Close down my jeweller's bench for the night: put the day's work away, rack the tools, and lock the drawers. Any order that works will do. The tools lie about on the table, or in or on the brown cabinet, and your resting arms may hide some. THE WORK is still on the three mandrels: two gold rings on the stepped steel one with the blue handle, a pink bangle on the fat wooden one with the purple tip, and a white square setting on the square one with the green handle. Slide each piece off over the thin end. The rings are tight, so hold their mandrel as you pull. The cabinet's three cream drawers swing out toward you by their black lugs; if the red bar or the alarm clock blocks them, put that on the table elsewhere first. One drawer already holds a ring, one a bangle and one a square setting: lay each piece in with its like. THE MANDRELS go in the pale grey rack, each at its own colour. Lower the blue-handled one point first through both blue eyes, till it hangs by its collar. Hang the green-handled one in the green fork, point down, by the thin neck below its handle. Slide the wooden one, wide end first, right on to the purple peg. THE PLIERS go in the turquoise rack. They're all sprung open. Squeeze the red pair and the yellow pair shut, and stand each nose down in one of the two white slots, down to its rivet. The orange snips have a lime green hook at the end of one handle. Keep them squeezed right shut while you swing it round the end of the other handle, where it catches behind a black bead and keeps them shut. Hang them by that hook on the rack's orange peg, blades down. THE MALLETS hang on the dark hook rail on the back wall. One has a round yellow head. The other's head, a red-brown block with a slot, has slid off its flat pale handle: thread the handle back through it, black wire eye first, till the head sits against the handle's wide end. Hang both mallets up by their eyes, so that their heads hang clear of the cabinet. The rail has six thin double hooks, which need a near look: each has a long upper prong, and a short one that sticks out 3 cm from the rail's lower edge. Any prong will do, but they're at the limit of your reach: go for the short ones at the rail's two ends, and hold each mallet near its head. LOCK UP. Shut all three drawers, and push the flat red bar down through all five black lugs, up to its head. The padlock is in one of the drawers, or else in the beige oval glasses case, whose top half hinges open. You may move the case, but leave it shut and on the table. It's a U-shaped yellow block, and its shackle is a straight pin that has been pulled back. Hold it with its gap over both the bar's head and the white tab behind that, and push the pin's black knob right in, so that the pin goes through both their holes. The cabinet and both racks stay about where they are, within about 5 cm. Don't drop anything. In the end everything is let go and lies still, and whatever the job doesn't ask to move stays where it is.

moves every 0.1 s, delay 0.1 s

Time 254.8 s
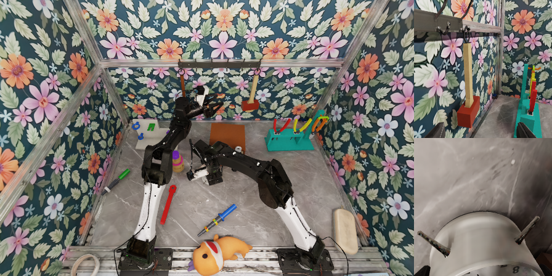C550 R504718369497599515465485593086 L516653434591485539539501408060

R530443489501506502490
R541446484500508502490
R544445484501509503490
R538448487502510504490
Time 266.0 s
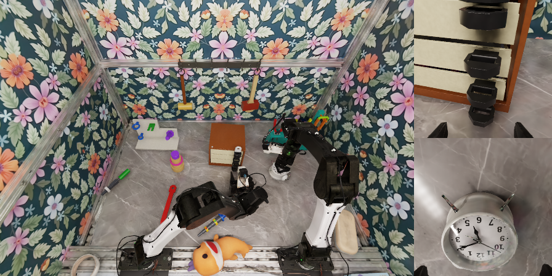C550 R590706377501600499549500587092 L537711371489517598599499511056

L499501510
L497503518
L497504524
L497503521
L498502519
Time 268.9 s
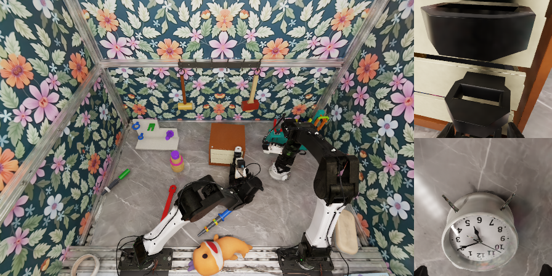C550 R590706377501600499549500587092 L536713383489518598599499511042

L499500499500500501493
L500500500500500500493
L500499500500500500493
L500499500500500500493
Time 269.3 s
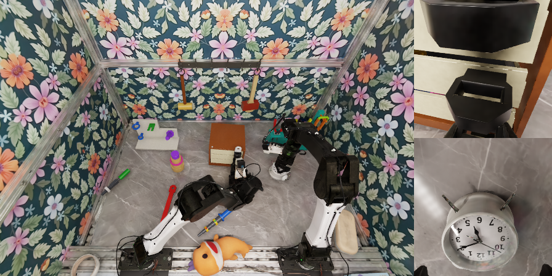C550 R590706377501600499549500587092 L536714383490518598599500511035

L500499500500500500495
L500499500500500500495
L500499500500500500506
hold
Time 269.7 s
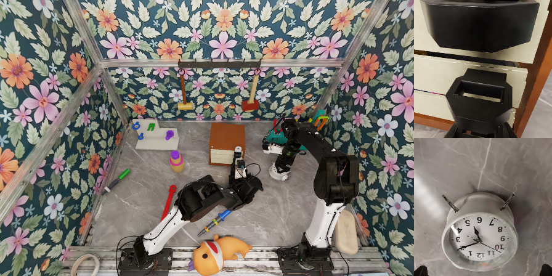C550 R590706377501600499549500587092 L536714383490518598599500511035

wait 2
L500499497500502500500
L499499494500505500500
L499499492500507500500
L499499491500508500500
L498499491500509500500
L497499491500510500500
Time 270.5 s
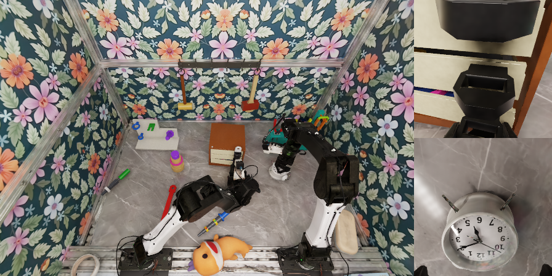C550 R590706377501600499549500587092 L535714381497518598600500503035

L494499486499514500500
L492500482498519501500
L490500480497522501500
L488500480497523501500
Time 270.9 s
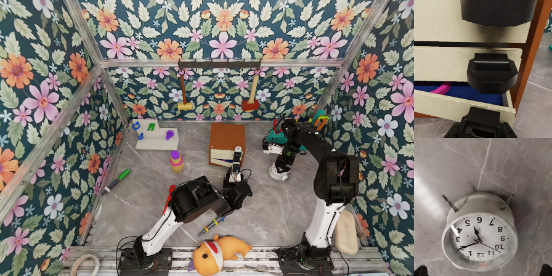C550 R590706377501600499549500587092 L533714375515520597599499484035

L487500480496524502500
L485500481496524503500
L484500482496524503500
L483500483496524503500
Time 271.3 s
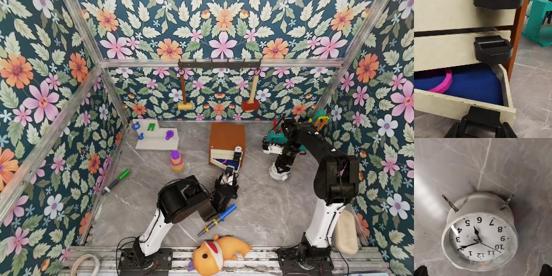C550 R590706377501600499549500587092 L528714369539525588591499459035

L482500484496525504500
L481500485496525504500
L480500486497525504500
L479501487498526504500
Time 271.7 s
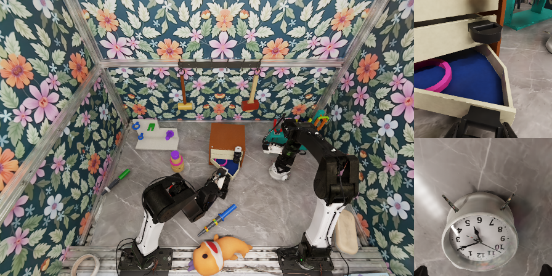C550 R590706377501600499549500587092 L522714363560531574578499437035

L478501489499526504500
L477500490499526503500
L476500492500527503500
L475501493501527502500
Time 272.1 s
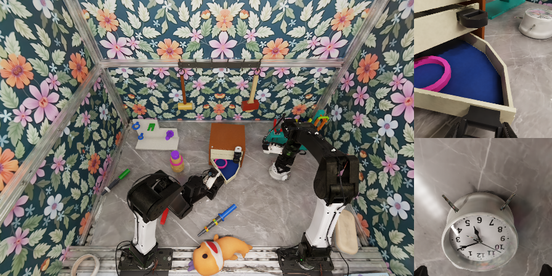C550 R590706377501600499549500587092 L514714360577534554558498419035

L476500495501525502500
L479500496502522501500
L483500498501519501500
L489500498501512501500
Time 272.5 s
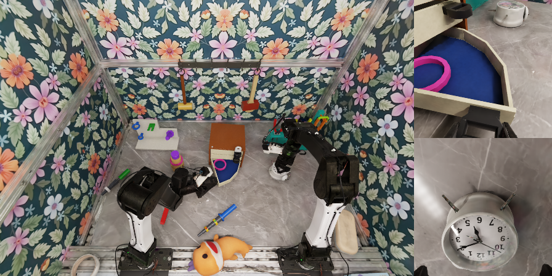C550 R590706377501600499549500587092 L507714359588534535537498407035

L491500499501510501500
L492500500501509501500
L490500501501510502500
L490500501501510502500
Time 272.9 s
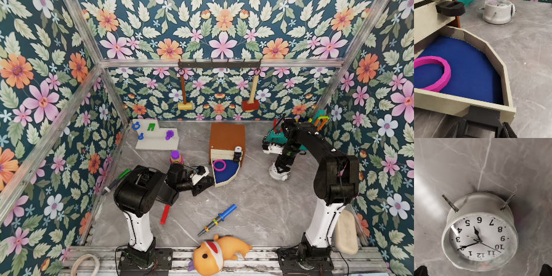C550 R590706377501600499549500587092 L504714359590533526529498404035

L491500501501510501500
L492500500501509501500
L495500501501506501500
L497500501501503501500
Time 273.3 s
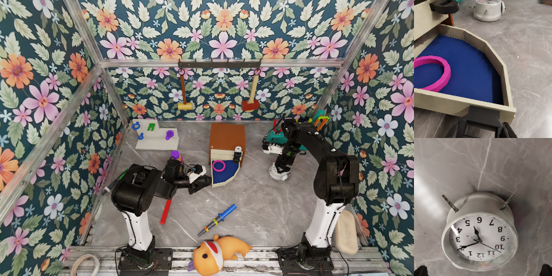C550 R590706377501600499549500587092 L502714359592534519520498402035

hold
hold
hold
L499500501501501501521
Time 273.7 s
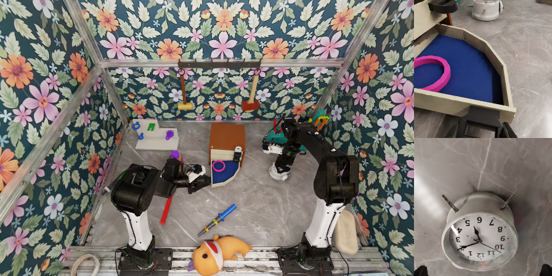C550 R590706377501600499549500587092 L501714359592534518520498402035

L499500500501501501521
L500498501501500500513
L501495503
L501494504503500499500
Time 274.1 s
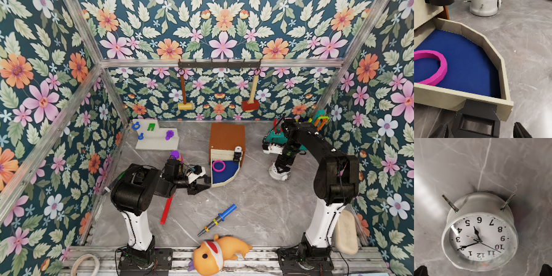C550 R590706377501600499549500587092 L501715358592536517519498402055

L502494503503500499500
L488490500
L473486497
L472486494
L469492485499501501506
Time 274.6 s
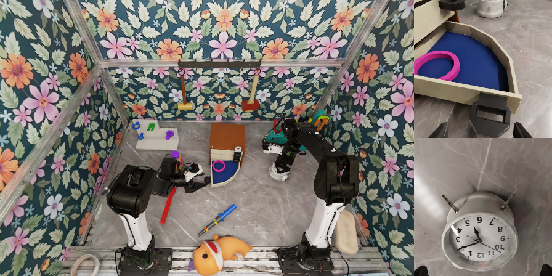C550 R590706377501600499549500587092 L494711362591535524524503403055

L469500475495501503506
L469504472493501503500
L465504473493499504508
L464505473493499505508
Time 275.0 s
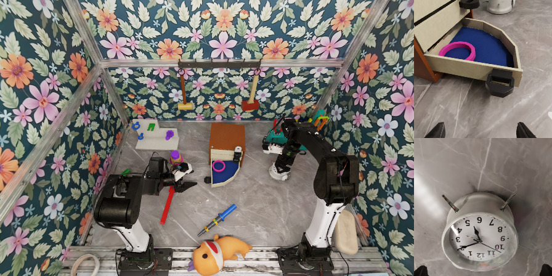C550 R590706377501600499549500587092 L482709360588539528528506404063

L465505472492499505500
L465502478492499506510
L465499486492499507510
L467497492492499508505
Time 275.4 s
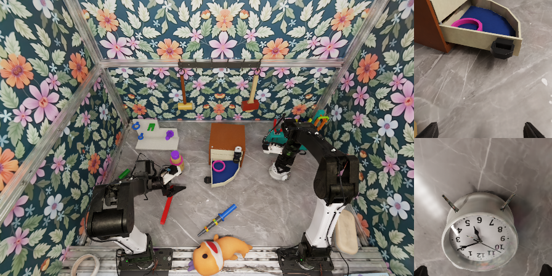C550 R590706377501600499549500587092 L469708357582547532533505406077

L469496499491498509510
L472496505490498510510
L475497508489498509506
L481499515488498508500
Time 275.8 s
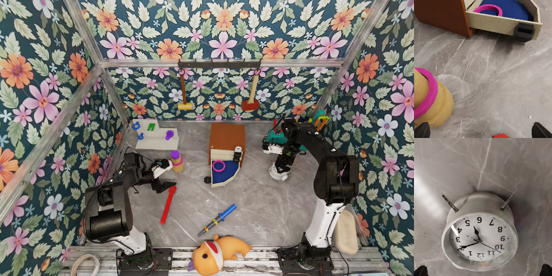C550 R590706377501600499549500587092 L457703364575556536536510407086

L488502518486498507500
L492501519486498506500
L497503510488498504500
L502505507488499502500
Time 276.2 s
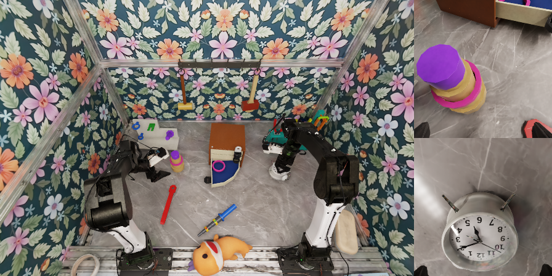C550 R590706377501600499549500587092 L451700374568564536538511408086

L505507505487499501500
L505505509488499500500
L504505507489499500500
L505505504490499500500
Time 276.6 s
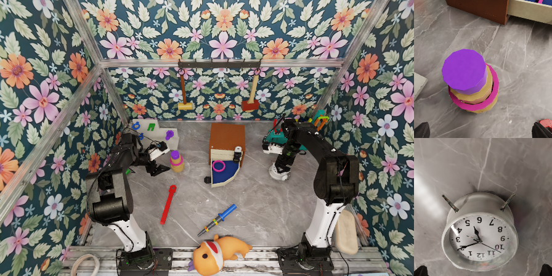C550 R590706377501600499549500587092 L451699378566568533538508408086

L505506502490499499500
L506507501491499499500
L506507501491499499500
L506507501491499499500
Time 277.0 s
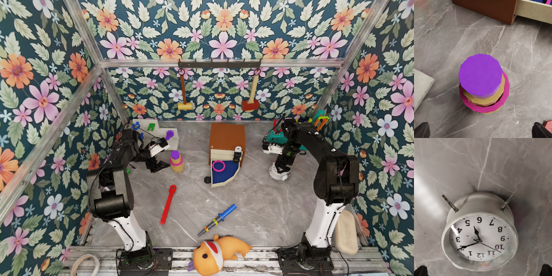C550 R590706377501600499549500587092 L451698381564570533539507408086

L506506501492499499500
L506507498492499498500
L506509496492500498500
L506509495492500498500
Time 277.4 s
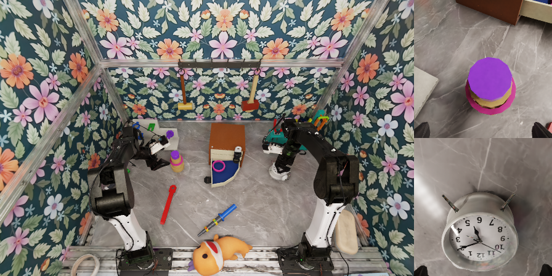C550 R590706377501600499549500587092 L451698383563570533540507408086

L506509495493500498500
L507509494493500497500
L507508494493500497500
L506507495494500498500
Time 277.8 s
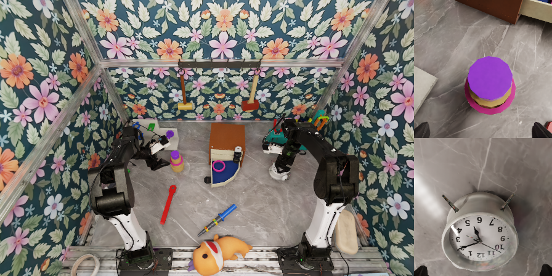C550 R590706377501600499549500587092 L451699382563571530540504408086

L504504496496500498500
L502501499
hold
hold
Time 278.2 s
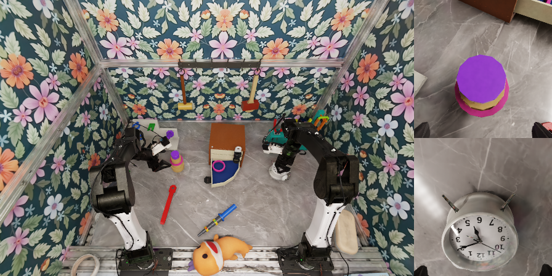C550 R590706377501600499549500587092 L452700381564572528540500408086

hold
L508507504
L515514507
L519519508
L517521507
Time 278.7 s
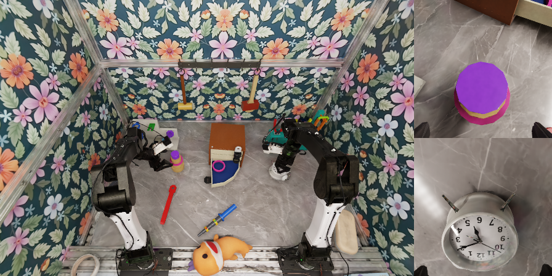C550 R590706377501600499549500587092 L456702383565571527539499408086

L508516504
L504513505
L504512504
L505514503
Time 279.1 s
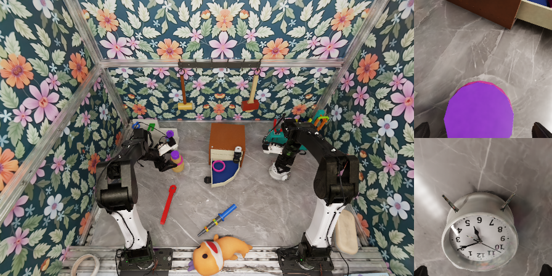C550 R590706377501600499549500587092 L459705384566570527539499408086

L506516501
L505515502
L504514502
L503514502
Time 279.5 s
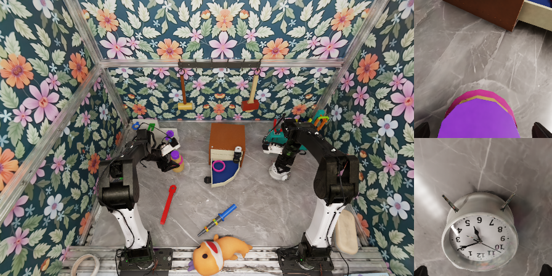C550 R590706377501600499549500587092 L462707385566570527539499408086

L502513501
L500511500
L498509499
L498508498
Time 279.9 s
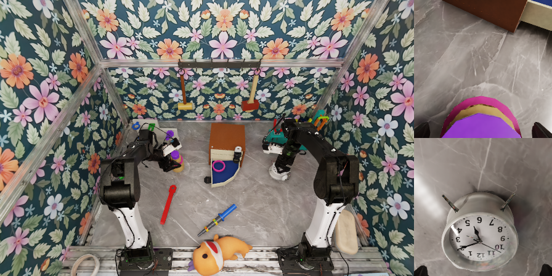C550 R590706377501600499549500587092 L463708386566570527539499408086

L498508498
L498507498
L499503500
L499501500
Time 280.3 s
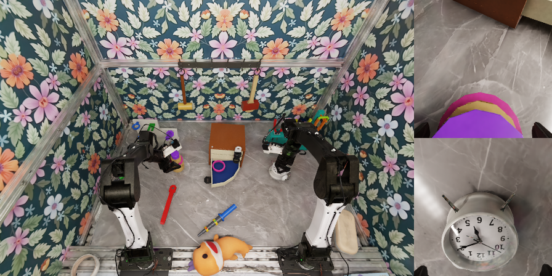C550 R590706377501600499549500587092 L462710385565571527540499408086

hold
hold
hold
L500500499500499500460
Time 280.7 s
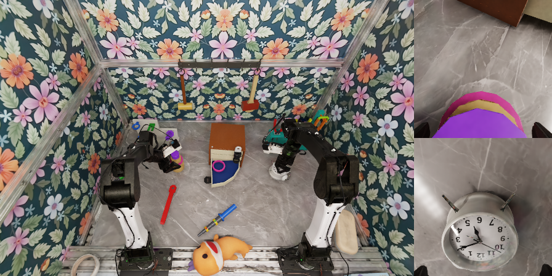C550 R590706377501600499549500587092 L462710385564571528540499408086

L500500499500499500460
L500499500500500500460
L500499500500500500460
L500499499500500500460
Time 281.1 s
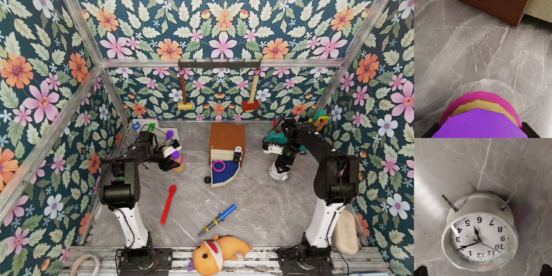C550 R590706377501600499549500587092 L462711385564571528541499409065

L500499499500500500460
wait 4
L500491500
L500484499
L500474500
L500465501
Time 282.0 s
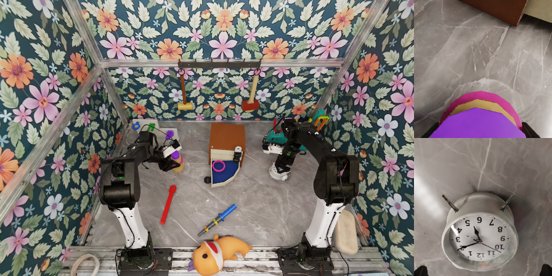C550 R590706377501600499549500587092 L462710385564572527541498409065

L500453504
L500446503503500500490
L509448494502503501490
L518453483500506502490
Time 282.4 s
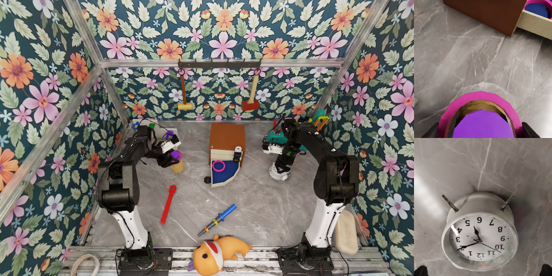C550 R590706377501600499549500587092 L462698385564572527541499409065

L529467475499508503490
L535477473498510504490
L535484474499510505490
L536492478499508505490
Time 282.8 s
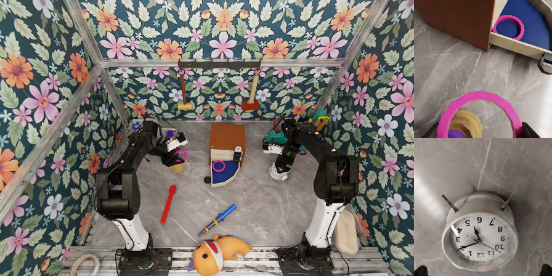C550 R590706377501600499549500587092 L473692377564575518530497405065

L536496483499507505490
L538499485499506504490
L524498493500503503490
L524501497501502502490
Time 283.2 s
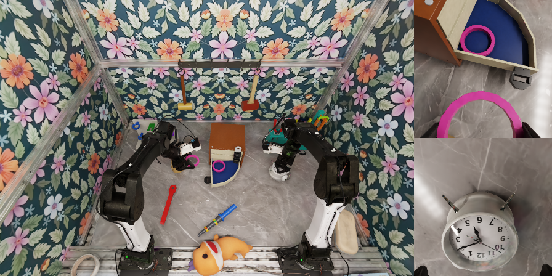C550 R590706377501600499549500587092 L486692370562578510520496402065

L528503500502502502490
L536506500502504503490
L530505502502503502490
L529509506501502502490
